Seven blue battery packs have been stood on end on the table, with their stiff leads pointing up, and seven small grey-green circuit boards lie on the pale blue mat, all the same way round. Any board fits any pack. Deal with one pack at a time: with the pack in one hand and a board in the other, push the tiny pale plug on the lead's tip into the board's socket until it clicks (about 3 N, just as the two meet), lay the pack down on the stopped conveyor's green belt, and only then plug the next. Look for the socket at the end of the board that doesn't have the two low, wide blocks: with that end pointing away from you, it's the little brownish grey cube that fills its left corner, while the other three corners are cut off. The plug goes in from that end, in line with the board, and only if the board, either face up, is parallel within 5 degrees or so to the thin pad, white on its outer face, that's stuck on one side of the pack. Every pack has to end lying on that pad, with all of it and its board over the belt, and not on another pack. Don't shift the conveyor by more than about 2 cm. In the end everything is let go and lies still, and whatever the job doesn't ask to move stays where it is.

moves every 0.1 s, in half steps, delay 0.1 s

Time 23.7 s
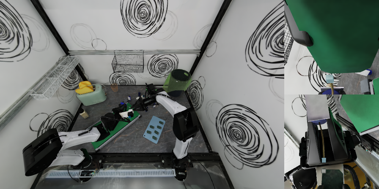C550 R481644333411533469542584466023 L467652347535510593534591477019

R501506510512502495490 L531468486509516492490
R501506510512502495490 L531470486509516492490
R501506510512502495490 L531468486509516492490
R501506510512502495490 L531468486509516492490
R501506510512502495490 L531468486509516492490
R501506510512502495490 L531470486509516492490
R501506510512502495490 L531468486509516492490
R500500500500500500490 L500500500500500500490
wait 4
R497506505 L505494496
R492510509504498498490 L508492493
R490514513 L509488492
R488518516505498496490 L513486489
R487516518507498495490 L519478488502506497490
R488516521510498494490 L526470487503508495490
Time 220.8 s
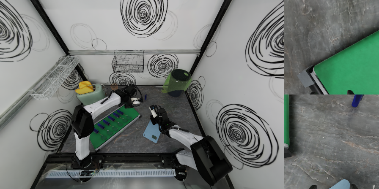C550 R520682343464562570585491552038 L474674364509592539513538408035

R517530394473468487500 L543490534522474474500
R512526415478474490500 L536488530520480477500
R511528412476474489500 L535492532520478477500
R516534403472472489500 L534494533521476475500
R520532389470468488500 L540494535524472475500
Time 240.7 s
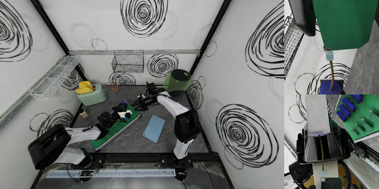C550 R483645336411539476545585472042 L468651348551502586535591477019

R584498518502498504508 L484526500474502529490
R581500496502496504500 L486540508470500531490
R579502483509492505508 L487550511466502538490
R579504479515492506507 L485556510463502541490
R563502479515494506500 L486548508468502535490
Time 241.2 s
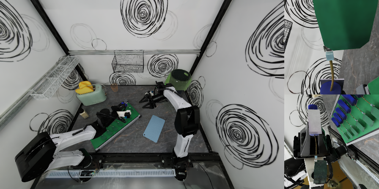C550 R497645343411541479545586476054 L466653347551517584524591467019

R559504478518494506500 L486552508467502537490
R556508475519494504500 L485560510465504540490
R550506473523494504500 L485564514461504544490
R544504475527496502500 L484574516456504548490
R526496476520496502500 L481584512452504551490
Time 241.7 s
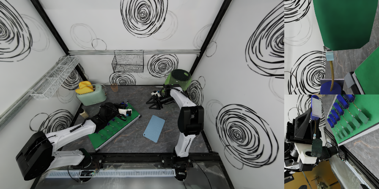C550 R511648342410541484543590489058 L465659351546544577503586450019

R511488476513496501500 L477586508452504551490
R504488481506498501500 L475582504452504551490
R503490483 L473576503452502551490
R503490483 L470570504453502554490
R503490483 L467566502453502554490
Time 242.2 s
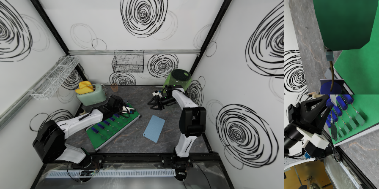C550 R513648341410541485542591497058 L466669355533571562480570431019

R504492486 L464562498453502554490
R503494490 L461560491452502555490
R503498495 L459556488449502556490
L459552483450502554490
L459544474459502543490
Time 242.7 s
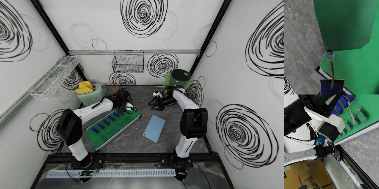C550 R513646340410541485542591497058 L466676361513589544464546419019

L458540469459502543490
L458536469457504547490
L466528478463504541490
L463532472458504545490
L457532462452504551490
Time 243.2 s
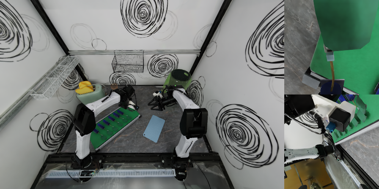C550 R513646339410541485542591497058 L465680363497595530457526414019

L463528465460504542490
L460530461468502532490
L455522451473502526490
L462512462479502520490
L470512469483502518490
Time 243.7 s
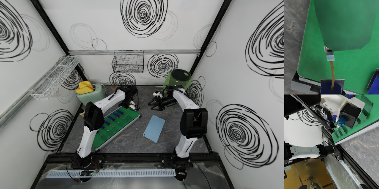C550 R513646339410541485542591497058 L464683363485597519454510412019

L472512472484502516490
L474512473485502514490
L476510474485502514490
L477510475486502513490
L481510480488502509490
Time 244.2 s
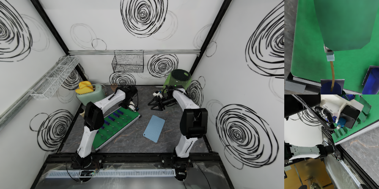C550 R513646339410541485542591497058 L462683361482597516453506412019

L487506486492500507490
L492502491495500504490
L496500495
hold
hold
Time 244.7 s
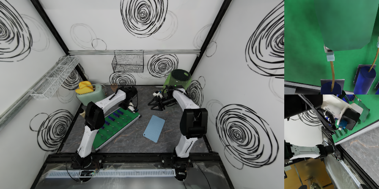C550 R513646339410541485542591497058 L460684359478597512453500412019

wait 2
L501514503
L501530503
L501540503
L499544502
L502536504
L502530504
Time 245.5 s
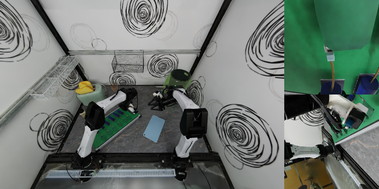C550 R513646339410541485542591497058 L460688359478597511453499412019

L502522504501500498514
L501516503500500500512
L502514501500500500511
L502512501
L502512501
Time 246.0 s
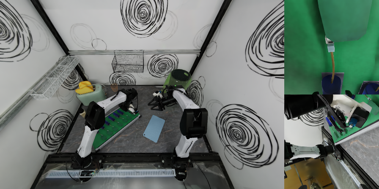C550 R513646339410541485542591497058 L460690359478597512453500412030

L500512500
L500480500
L499448497
L499408497504500498500
L499380497507500495500
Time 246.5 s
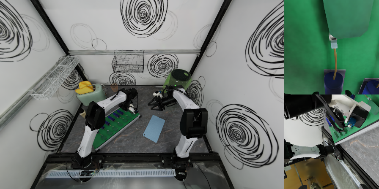C550 R513646339410541485542591497058 L461688360479597513453501412030

L493392492512500491500
L491404488519500488500
L491412488523500483500
L498414496531500479500
L503416506526500483529
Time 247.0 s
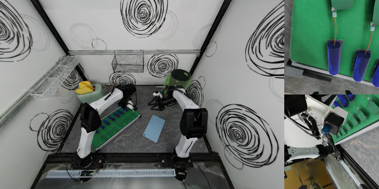C550 R513646339410541485542591497058 L460674359483597519453509412030

L507418508517500487529
L508436509512500491515
L504454505507500495500
L499478495
L499480495
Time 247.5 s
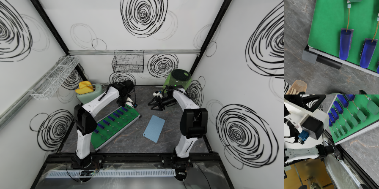C550 R513646339410541485542591497058 L461665360488596527454519413059

L498480499
L500480500
L501482503
L502484501
L500486500
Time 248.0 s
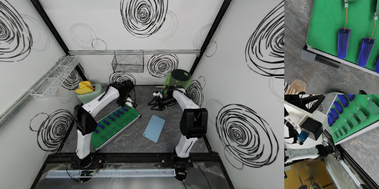C550 R513646339410541485542591497058 L461665360488596527454518413059

L500488500
L498490499
L498490499
L500490500
L500492500
L500496500
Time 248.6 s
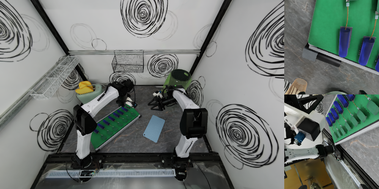C550 R513646339410541485542591497058 L461663360489595527454519414059

hold
hold
hold
hold
hold
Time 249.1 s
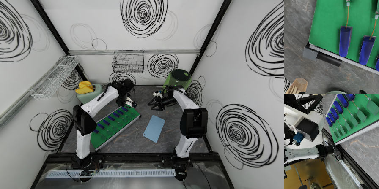C550 R513646339410541485542591497058 L461663360489595528454520414059

hold
hold
hold
hold
hold
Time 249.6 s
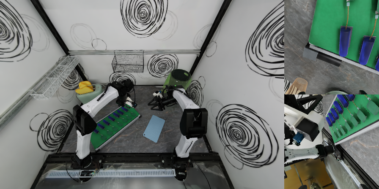C550 R513646339410541485542591497058 L461663360489595528454520414059

hold
hold
hold
hold
hold
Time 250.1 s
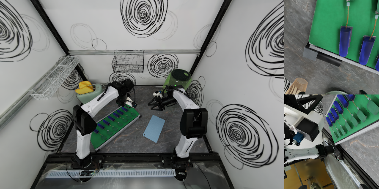C550 R513646339410541485542591497058 L461663360489595528454520414059

done
